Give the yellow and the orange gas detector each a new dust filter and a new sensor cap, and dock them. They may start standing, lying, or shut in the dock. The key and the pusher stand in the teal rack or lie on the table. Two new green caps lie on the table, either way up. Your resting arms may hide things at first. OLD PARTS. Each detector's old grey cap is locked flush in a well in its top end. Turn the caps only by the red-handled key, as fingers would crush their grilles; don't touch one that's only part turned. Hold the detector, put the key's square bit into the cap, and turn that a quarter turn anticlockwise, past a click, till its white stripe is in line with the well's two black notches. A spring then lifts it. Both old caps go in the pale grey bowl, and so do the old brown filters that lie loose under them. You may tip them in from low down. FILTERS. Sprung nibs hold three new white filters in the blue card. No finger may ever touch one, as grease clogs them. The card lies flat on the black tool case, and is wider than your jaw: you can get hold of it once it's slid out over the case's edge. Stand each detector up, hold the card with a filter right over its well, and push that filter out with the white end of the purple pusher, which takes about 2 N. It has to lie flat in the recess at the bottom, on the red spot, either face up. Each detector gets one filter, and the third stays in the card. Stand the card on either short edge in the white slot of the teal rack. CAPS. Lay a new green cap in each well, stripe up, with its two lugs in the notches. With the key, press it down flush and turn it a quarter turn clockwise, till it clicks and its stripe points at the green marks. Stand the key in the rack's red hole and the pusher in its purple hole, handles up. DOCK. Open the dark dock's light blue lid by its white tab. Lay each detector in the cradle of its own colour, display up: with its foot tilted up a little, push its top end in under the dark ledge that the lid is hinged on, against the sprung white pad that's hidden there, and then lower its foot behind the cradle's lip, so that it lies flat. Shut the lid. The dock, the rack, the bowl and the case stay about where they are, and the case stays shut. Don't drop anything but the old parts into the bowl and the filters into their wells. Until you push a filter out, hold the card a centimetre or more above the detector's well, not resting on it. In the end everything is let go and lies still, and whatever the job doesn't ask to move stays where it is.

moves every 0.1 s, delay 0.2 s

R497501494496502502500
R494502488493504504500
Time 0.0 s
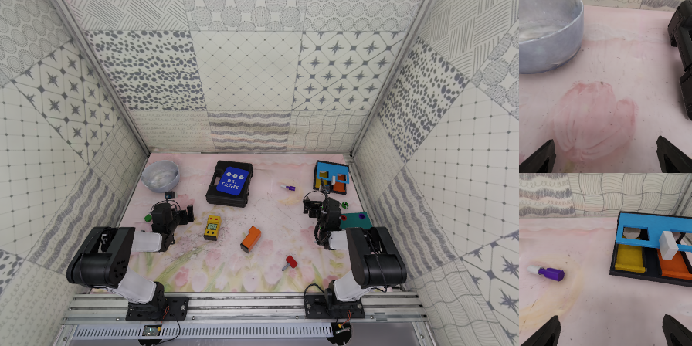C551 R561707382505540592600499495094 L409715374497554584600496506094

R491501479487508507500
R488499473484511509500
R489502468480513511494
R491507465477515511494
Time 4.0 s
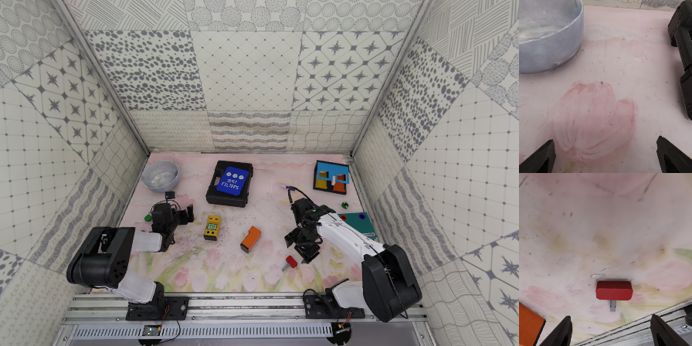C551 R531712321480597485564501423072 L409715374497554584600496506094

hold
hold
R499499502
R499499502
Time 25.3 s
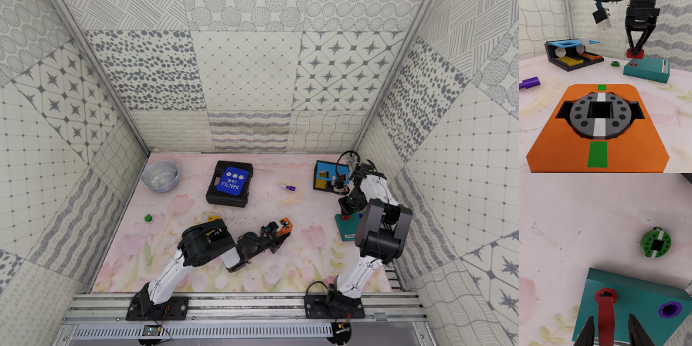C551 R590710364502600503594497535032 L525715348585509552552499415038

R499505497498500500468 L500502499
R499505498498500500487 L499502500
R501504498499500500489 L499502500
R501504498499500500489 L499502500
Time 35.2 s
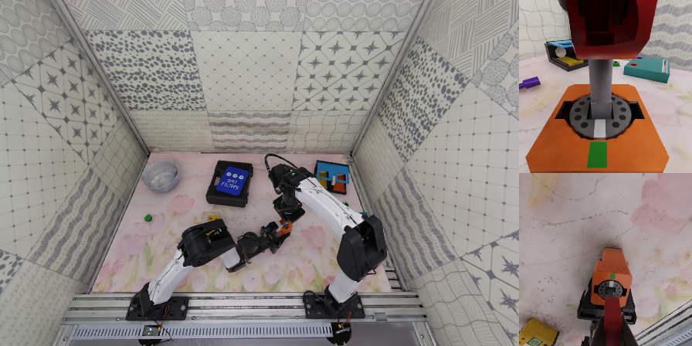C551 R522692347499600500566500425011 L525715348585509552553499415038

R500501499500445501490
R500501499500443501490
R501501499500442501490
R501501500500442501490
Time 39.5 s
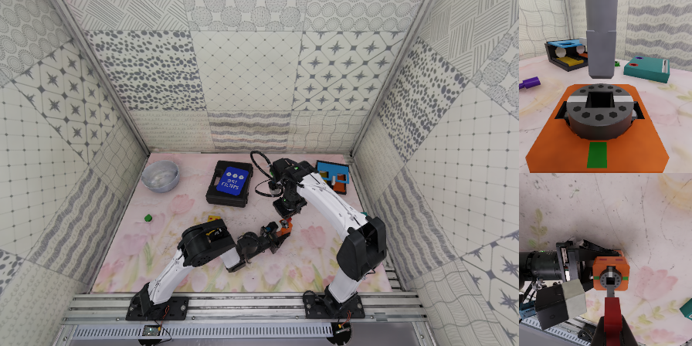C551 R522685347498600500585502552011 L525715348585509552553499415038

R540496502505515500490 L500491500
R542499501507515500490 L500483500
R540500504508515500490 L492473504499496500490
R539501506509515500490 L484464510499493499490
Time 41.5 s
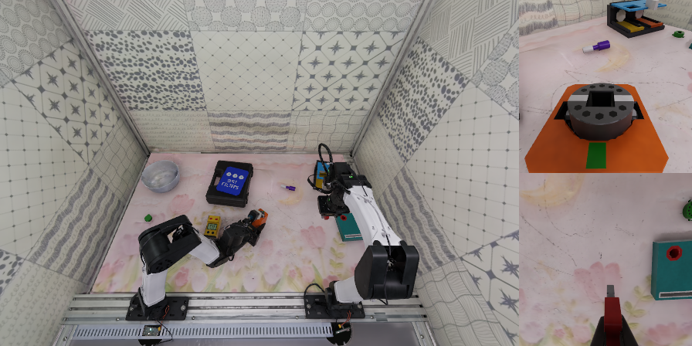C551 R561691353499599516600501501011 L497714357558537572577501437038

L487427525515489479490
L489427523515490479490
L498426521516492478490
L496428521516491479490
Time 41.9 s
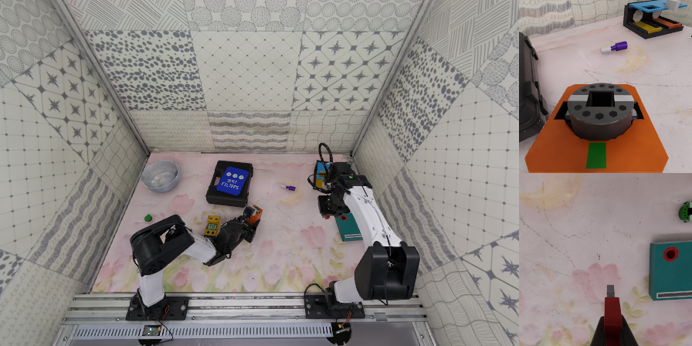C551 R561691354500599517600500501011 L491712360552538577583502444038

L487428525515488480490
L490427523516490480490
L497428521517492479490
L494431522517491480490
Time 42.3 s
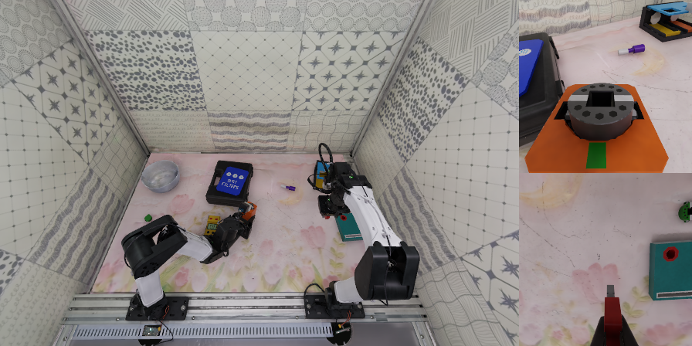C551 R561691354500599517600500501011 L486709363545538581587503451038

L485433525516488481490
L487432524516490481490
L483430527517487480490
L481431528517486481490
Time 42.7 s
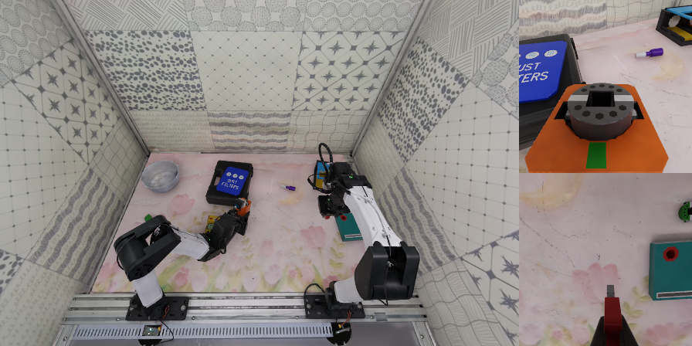C551 R561691354500599517600500501011 L480708366537539584591504458038

L475433531517484482490
L483434527517487482490
L483433528518487482490
L481433529518486483490
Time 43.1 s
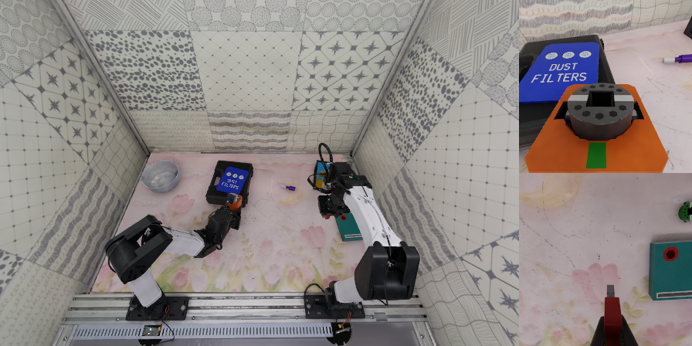C551 R561691354500599517600500501011 L470706371526540588595504470038

L488433527519489482490
L496432525520492482490
L495430527521491482490
L499430526521493482490
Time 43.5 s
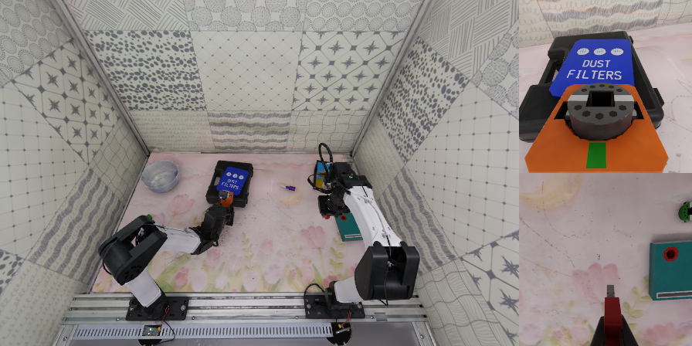C551 R561691354500599517600500501011 L462706374515542590598506481038

L502428525522494481490
L508427523523496481490
L512427521523497481490
L513428521523497481490
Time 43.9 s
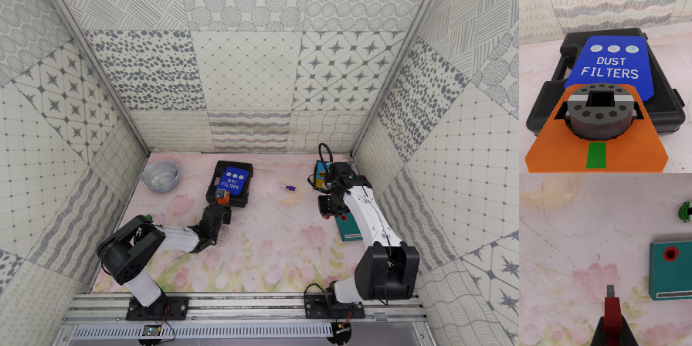C551 R561691354500599517600500501011 L458706375510543590599507486038

L513428521523497481490
L500431526522493483490
L485442528518489486490
L471456528514485489490
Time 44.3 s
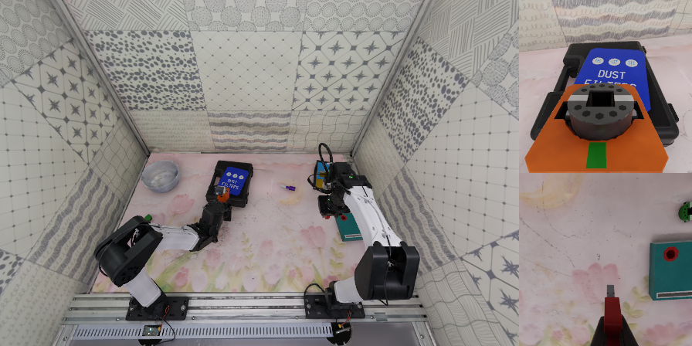C551 R561691354500599517600500501011 L459700377510538592599503488038

L464467527510483492490
L464472525508484493490
L465474525508484494490
L465474525508484494490
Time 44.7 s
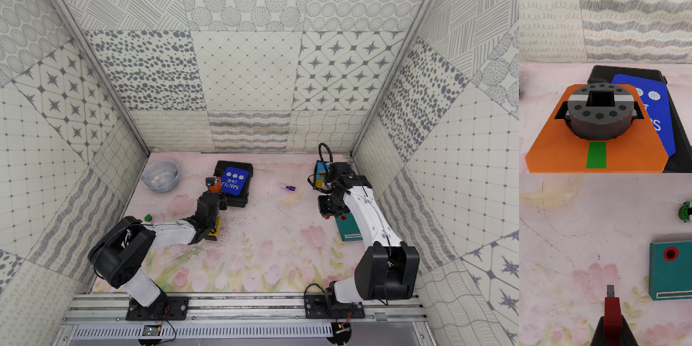C551 R561691354500599517600500501011 L450693384498533594600500503038

L465474525508484495490
L465477525507484495490
L465480525507484496490
L464485525506484496490
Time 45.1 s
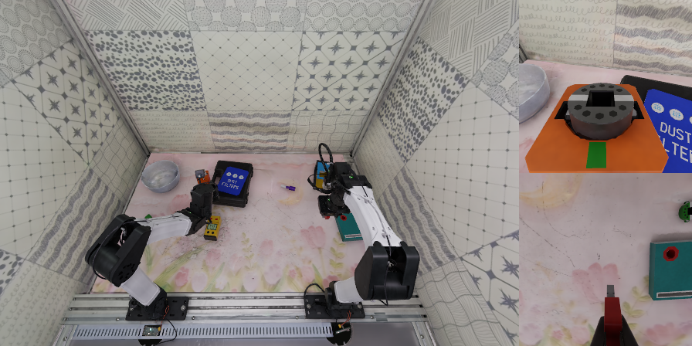C551 R561691353500599517600500501011 L438689390482534592598499520038

L464490525505484497490
L464494526504483498490
L464495526504483498490
L465496526505483498490
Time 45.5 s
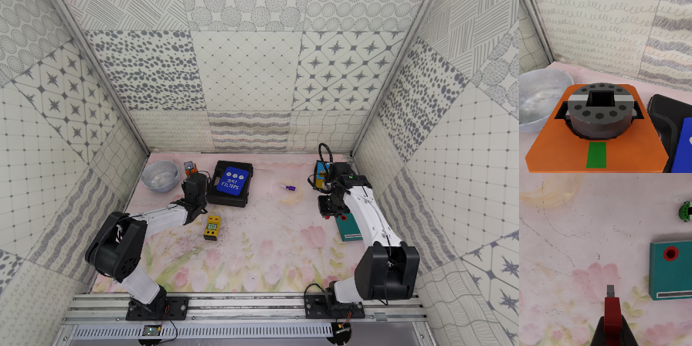C551 R561691353500599517600500501011 L425686396466534588593499536038

L463497525505483498490
L463500525505483498490
L463501525504483499490
L463503525504483499490
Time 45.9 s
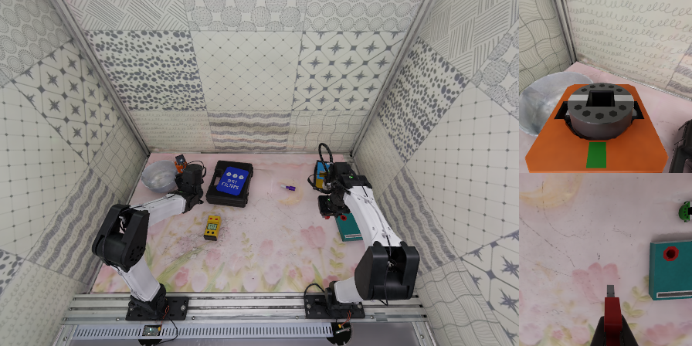C551 R561691353500599517600500501011 L413686402452536580586501551038

L463505525504483499490
L462506524505483499490
L462508524504483500490
L462509524504483500490
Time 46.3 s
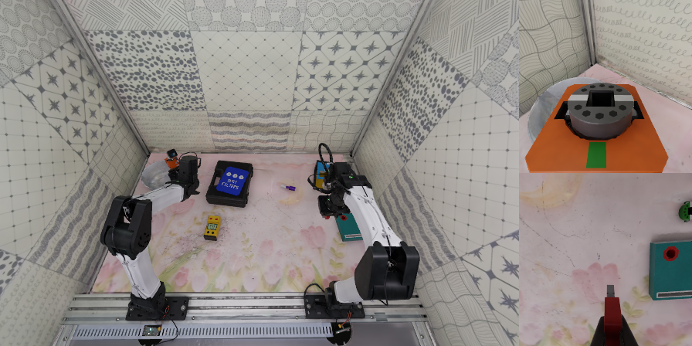C551 R561691353500599517600500501011 L401687409439538570576503565038

L462509524504483500490
L462512522502484501490
L465513518500485502490
L474513513500489502490
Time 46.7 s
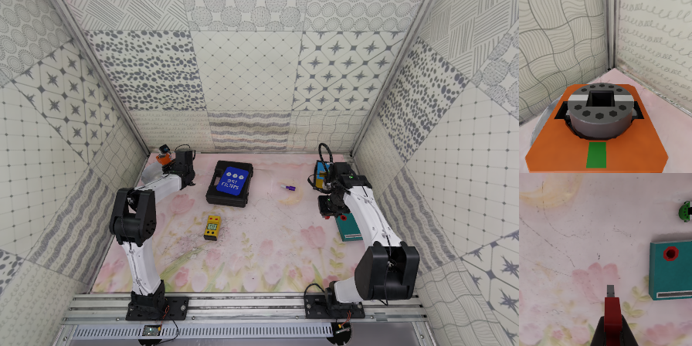C551 R561691353500599517600500501011 L389690415428539558564505576038

L482517505494495502490
L488520501490499502490
L492518502491501502490
L494518503490504502490
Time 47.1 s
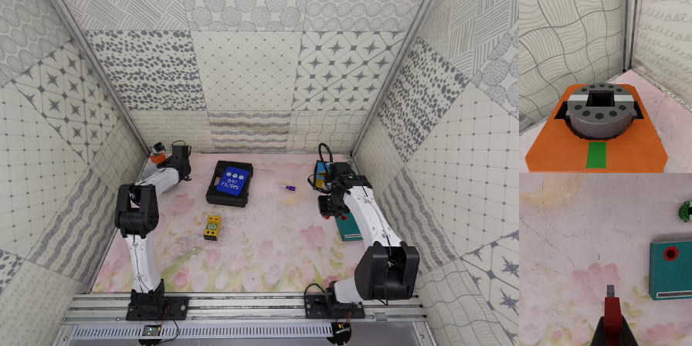C551 R561691353500599517600500501011 L381693417423542548557511581038

L497519503490506502490
L499518504490507501490
L500517505491507501490
L500516504490508501490
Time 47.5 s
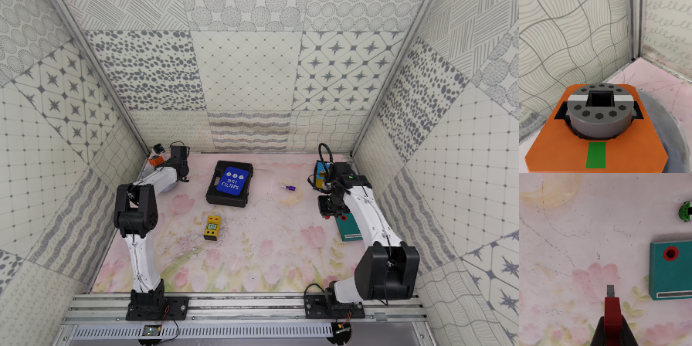C551 R561691353500599517600500501011 L379696414423547543558523578038

L499514504490509501490
L498512504489509500490
L499509505493508500490
L500505508498506500490
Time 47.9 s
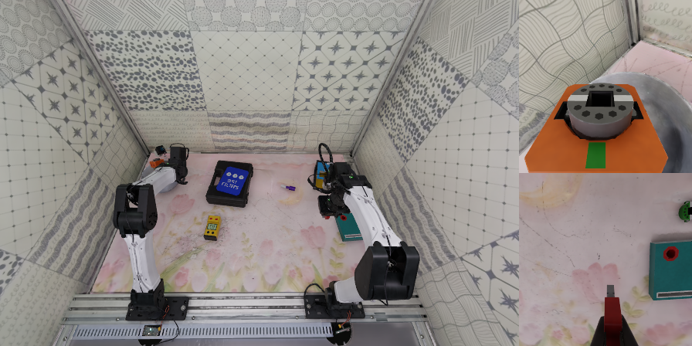C551 R561691353500599517600500501011 L379699412425553541562534570038

L501500511502504500490
L501499512505503500490
L501498512506502500490
L501497513506502500490
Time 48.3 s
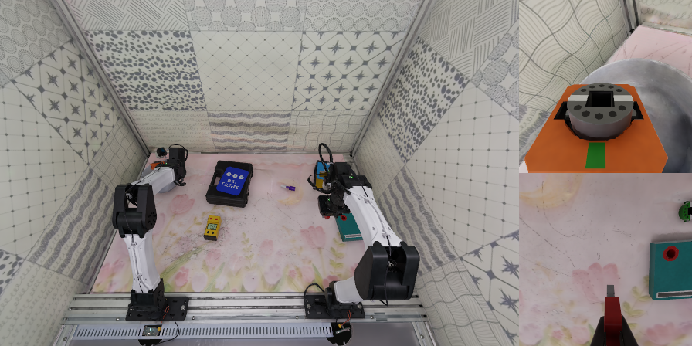C551 R561691353500599517600500501011 L378702410427556539565540564038

L501497513507501500490
L500497512507501500490
L500498510506500500490
L500500508505500500490
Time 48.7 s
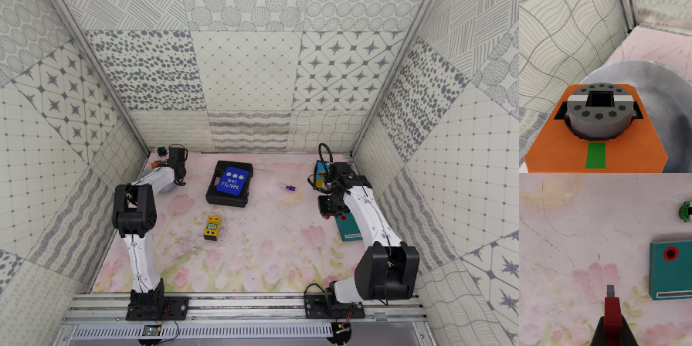C551 R561691353500599517600500501011 L379701411428556540566540563038

L499502504
L499503502
L500505500
L500507498
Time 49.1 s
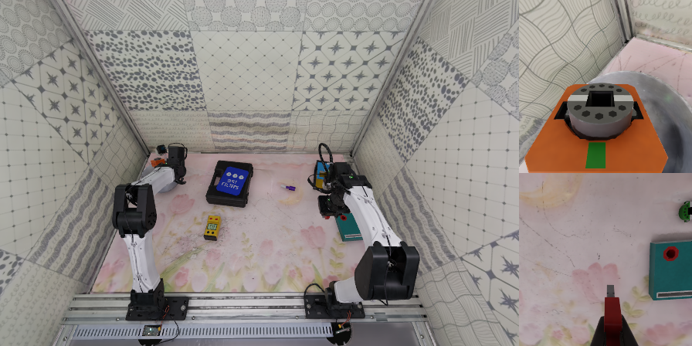C551 R561691353500599517600500501011 L379699414428554544566536566038

L500507498
L500504498
L500502498
hold
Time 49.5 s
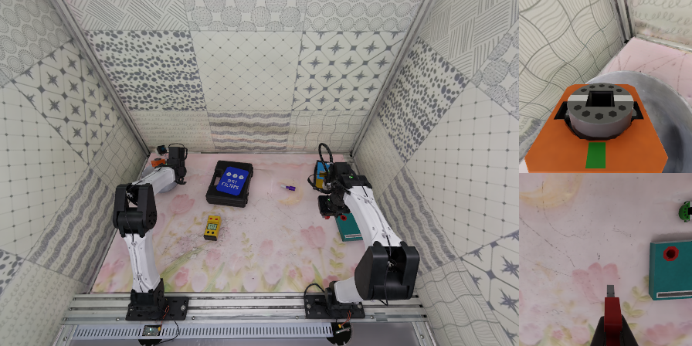C551 R561691353500599517600500501011 L379700414428554544566536566038

hold
hold
hold
L499501496492504500490
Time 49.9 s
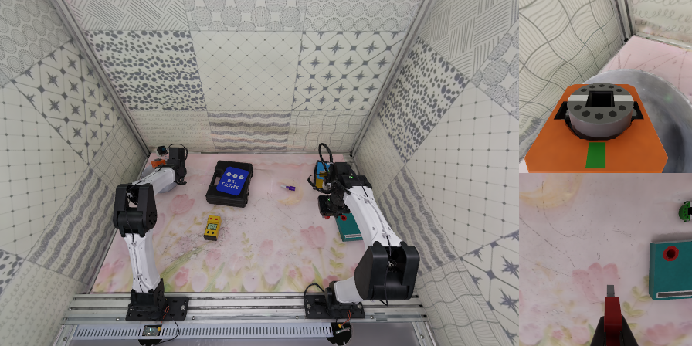C551 R561691353500599517600500501011 L379701414428554543566536565038

L498503492485508500490
L496504490479512500490
L496501490477514500490
L496497492477516500490
L497493495478518500490
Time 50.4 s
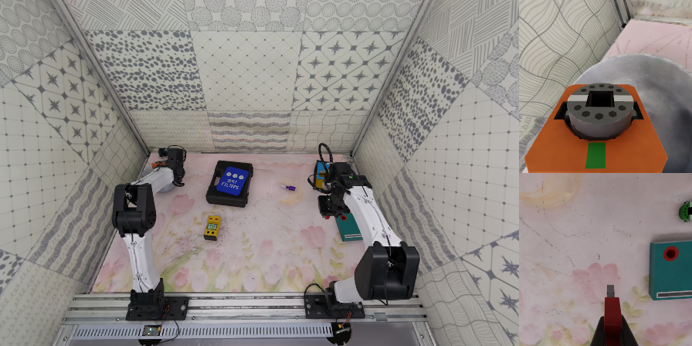C551 R561691353500599517600500501011 L377705411430560539570545555038

L498492497479519500490
L498492498479520499490
L497492500479520499490
L497493503479521498490
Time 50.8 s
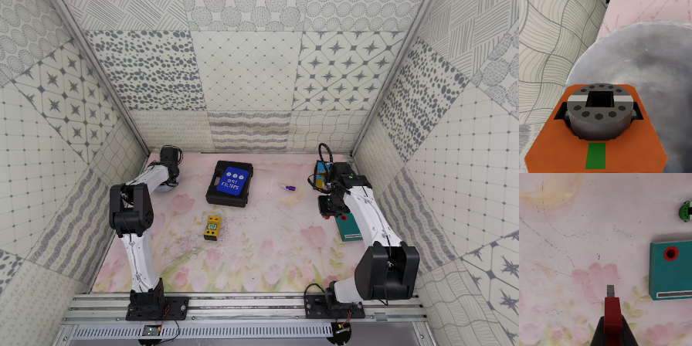C551 R561691353500599517600500501011 L375706408436569534577555532038

L497497503478522499490
L497503502477522499490
L497503499477523501490
L496500499479524502490
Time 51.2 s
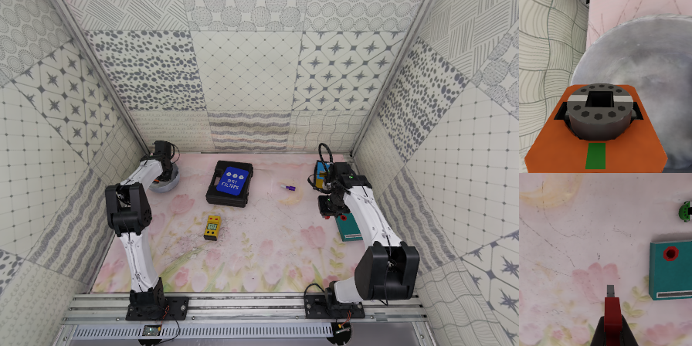C551 R561691353500599517600500501011 L373704410443576532581558508038

L495495499480525504490
L494491501482525505490
L494488502483526506490
L494488500483526506490
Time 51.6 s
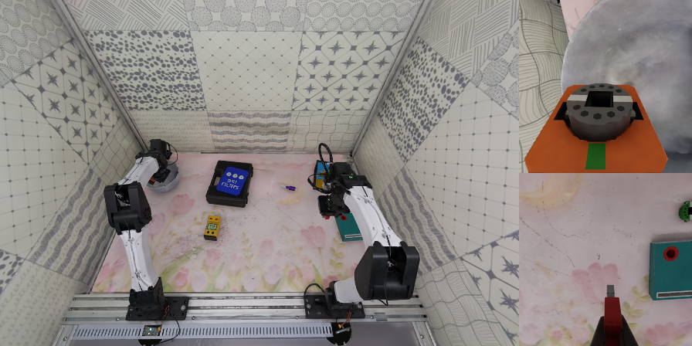C551 R561691353500599517600500501011 L370705409447581527578558479038

L494489500483526507490
L494489501484526507490
L495493504484526507490
L496498507484526507490
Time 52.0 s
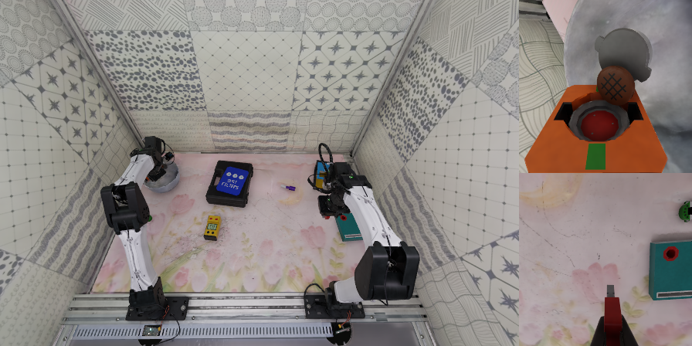C551 R561691353500599517600500501011 L367702409448581527566558453038

L497502509484526507490
L497504510484526507490
L498503509485524507490
L498501510487522506490
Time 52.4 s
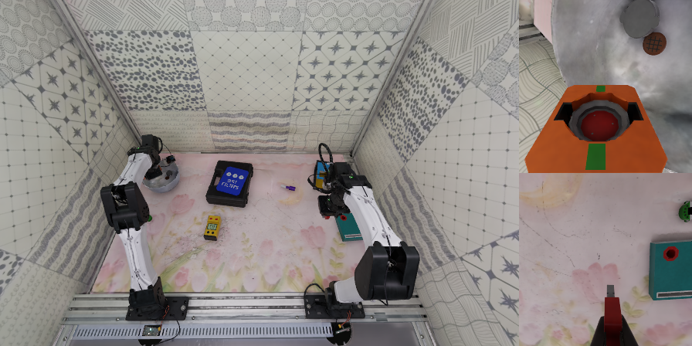C551 R561691353500599517600500501011 L365702411448581527548554431038

L500500508489519505490
L500499508489518505490
L500500508489518504490
L500500508490517504490
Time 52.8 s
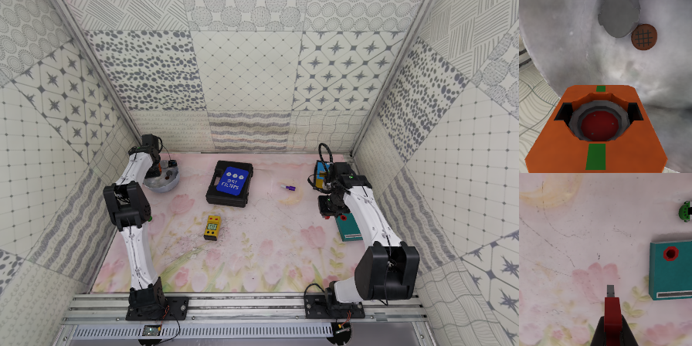C551 R561691353500599517600500501011 L364704413448581527530547417038

L501500505492513502490
L502500501495508501490
L502498501497505499490
L503498501499503499490
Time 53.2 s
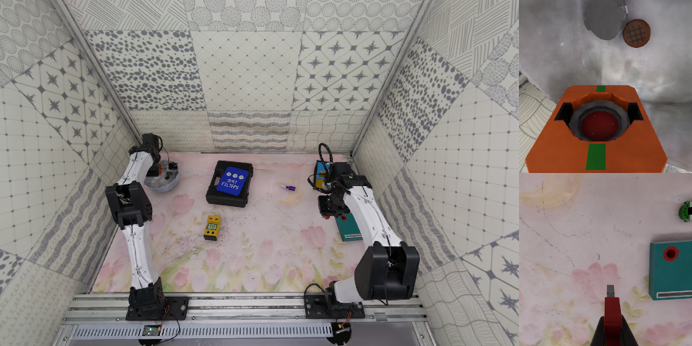C551 R561691353500599517600500501011 L363704415448581527516540410038

L503498501
L502498501
L502497501
L502497501
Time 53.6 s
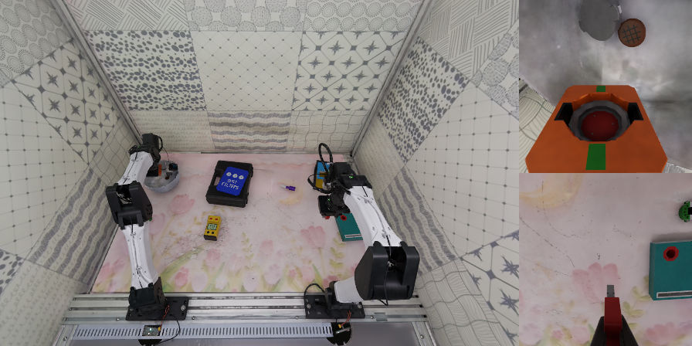C551 R561691353500599517600500501011 L363705415448581527513539409038

L501498501
hold
hold
hold
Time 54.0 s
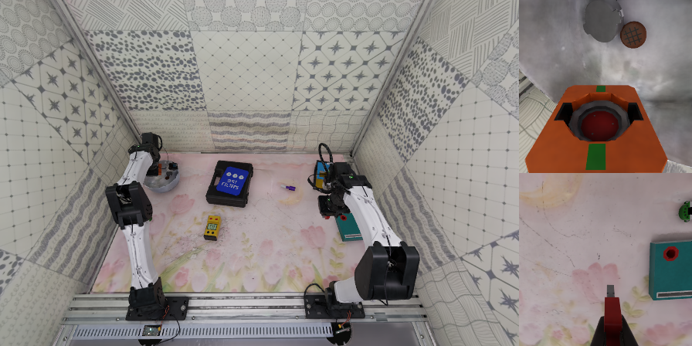C551 R561691353500599517600500501011 L364704415449582528513539409038

hold
L500491498501497499490
L501482497503494498490
L502477493507488495490
L504478490511482493490
L512474484512480490490
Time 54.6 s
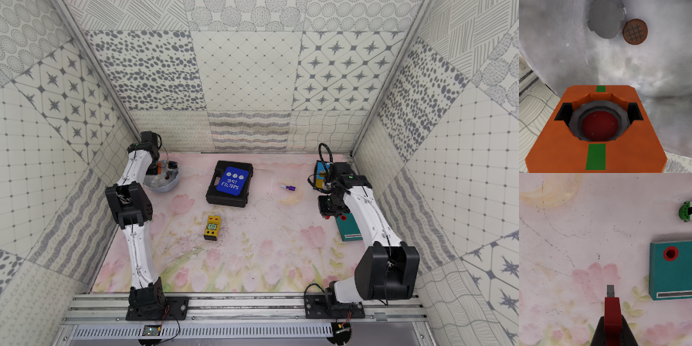C551 R561691353500599517600500501011 L364701415449582528515540410038

L520461481515480489490
L530451480516484489490
L537444481516489489490
L544452483516492489490
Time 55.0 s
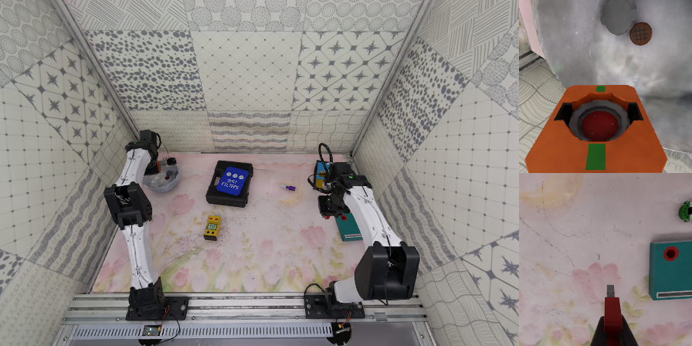C551 R561691353500599517600500501011 L365698412451584525533544417038

L546467483514494489490
L545483482513494489490
L543490485514494489490
L542490489516494489490
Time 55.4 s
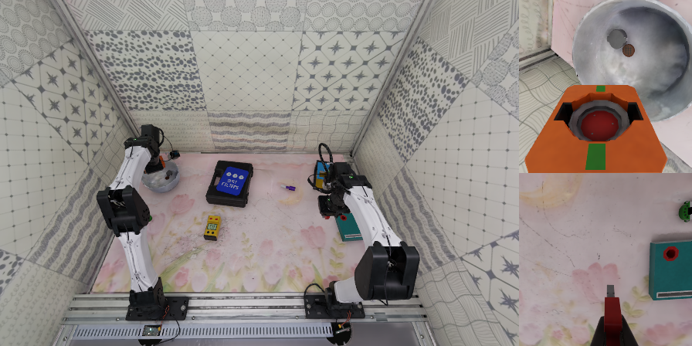C551 R561691353500599517600500501011 L377687407457585531543550424038

L542486491518494489490
L542482493520494489490
L543482493520494488490
L543483493520494488490
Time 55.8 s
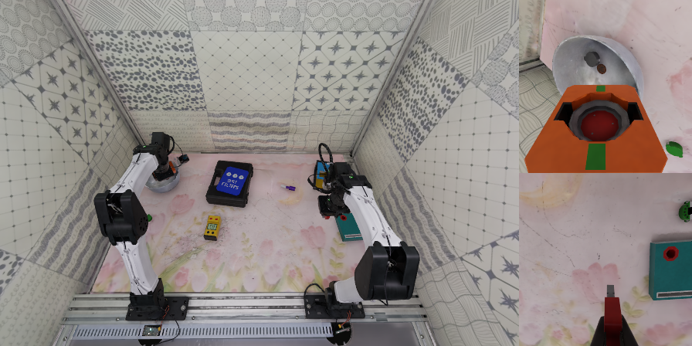C551 R561691353500599517600500501011 L390690401463586535550550429038

L543485493520494488490
L542486493519494488490
L542486493519494487490
L542485493519493487490
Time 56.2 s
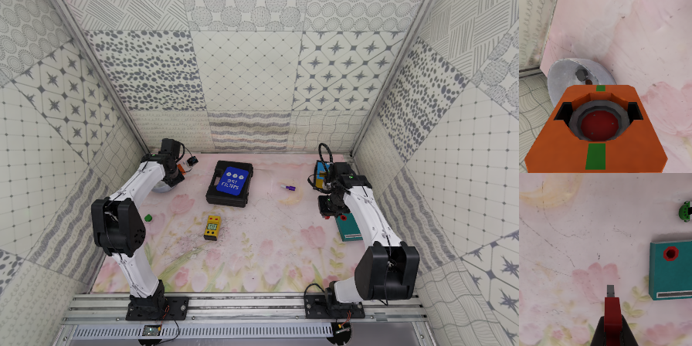C551 R561691353500599517600500501011 L403690396470585544556553436038

L542486492519493487490
L542486492519493487490
L540486492519493487490
L538485492519492487490
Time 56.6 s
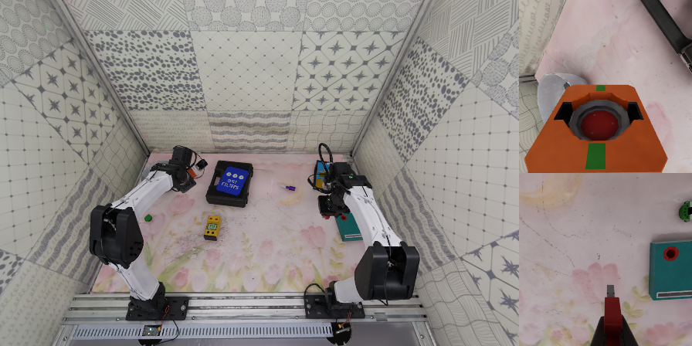C551 R561691353500599517600500501011 L417691392477582552563553443038

L537485492519491487490
L536484492520491487490
L536484492520491487490
L536484492520491487490
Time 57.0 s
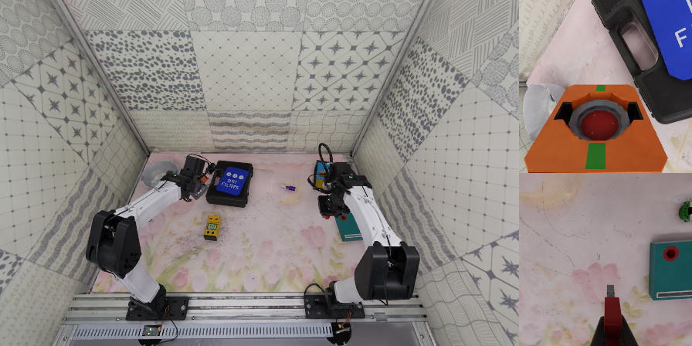C551 R561691353500599517600500501011 L430693388483579559569552450038

L535483493520491487490
L535483493520491487490
L534483492519490486490
L534482492519490486490
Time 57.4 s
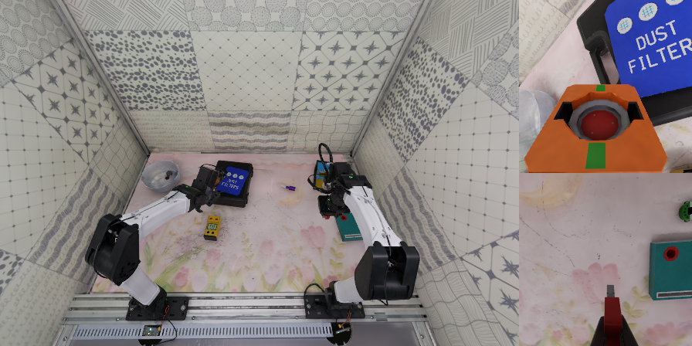C551 R561691353500599517600500501011 L443694383488574567575551457038

L534482492519490485490
L533483492519490485490
L533486491519490485490
L533489491518490485490
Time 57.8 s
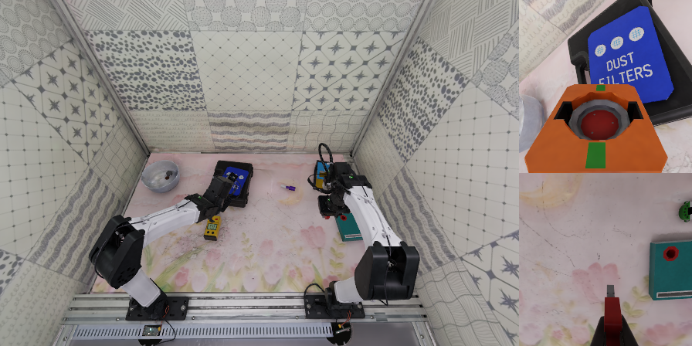C551 R561691353500599517600500501011 L456694379493567574581548465038

L533492491517490486490
L533496491516490486490
L532496490516490486490
L531496489516490486490
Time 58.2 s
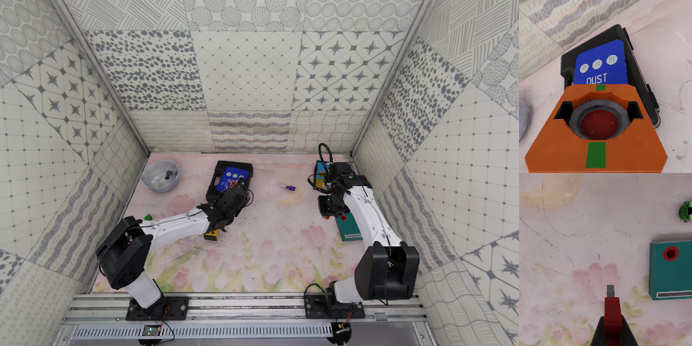C551 R561691353500599517600500501011 L469693375497558582587542473038

L531494489516490486490
L531494489516490485490
L532491490516490485490
L533487491517490483490
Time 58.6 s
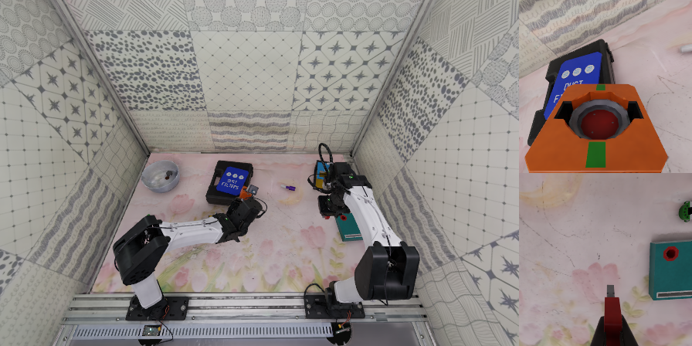C551 R561691353500599517600500501011 L482696371500549587590537479038

L535483492518490482490
L535482491518490482490
L535483490517490482490
L534485489516490483490
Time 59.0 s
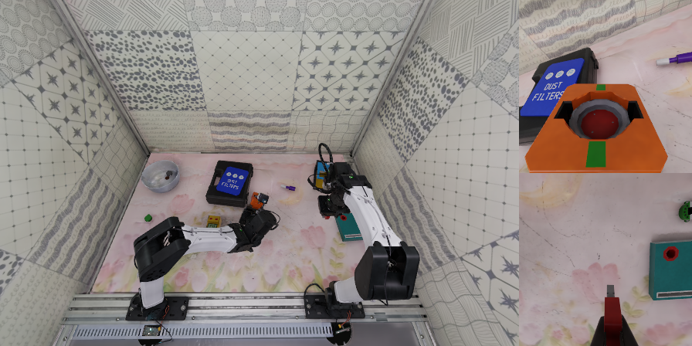C551 R561691353500599517600500501011 L494698366501540592594531485038

L533486489516490483490
L531490488516490483490
L530495487515491483490
L526503488514491484490
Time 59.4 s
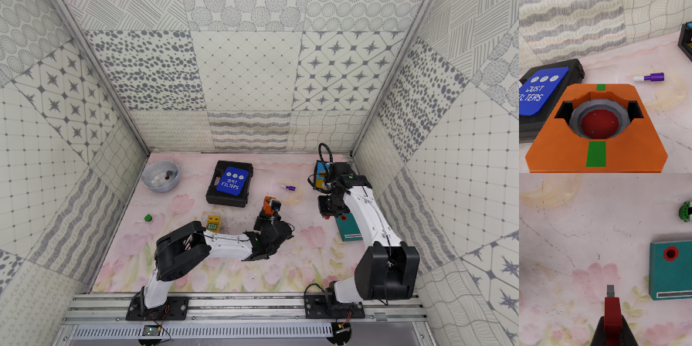C551 R561691353500599517600500501011 L507699363502529596597522491038

L524507488513492485490
L520511490511492486490
L515511491510493488490
L510506492508494489490
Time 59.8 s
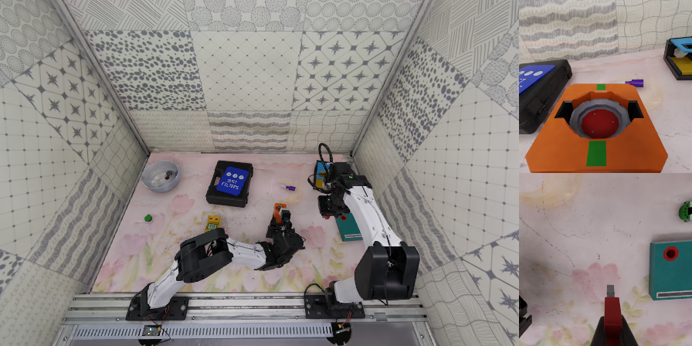C551 R561691353500599517600500501011 L518705359501519598599513496038

L504504494507494491490
L501503495506495493490
L500503496505495494490
L499504495504496495490
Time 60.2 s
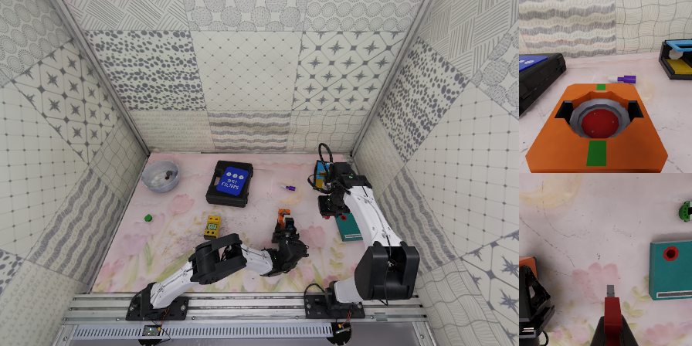C551 R561691353500599517600500501011 L522711358500513599600507499038

L500503495503497496490
L500501494503497496490
L499502495502498497490
L498503495502498497490
